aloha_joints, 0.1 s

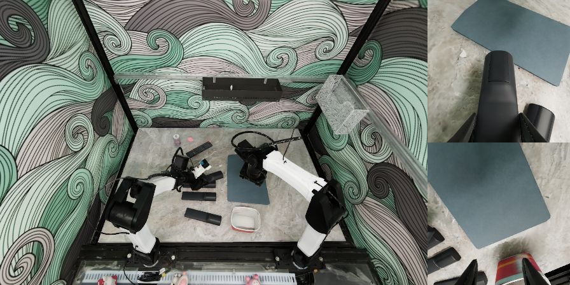R joints 36 103 89 -72 7 64, 292 -118 146, 13 -6 -99, -48 -88 -1, 50. L joints -17 97 46 -1 34 30, 335 96 68, 30 -70 -65, -88 -47 9, 44. Camera -119 64 901, 64 -1 -77, 1 -100 2
[-0.301, 1.699, 0.803, -0.021, 0.599, 0.523, 0.46, 0.621, 1.799, 1.553, -1.259, 0.122, 1.123, 0.52]

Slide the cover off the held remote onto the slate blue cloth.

[-0.437, 1.533, 0.643, 0.243, 0.431, 0.300, 0.00, 0.637, 1.884, 1.649, -1.273, 0.177, 1.246, 0.52]
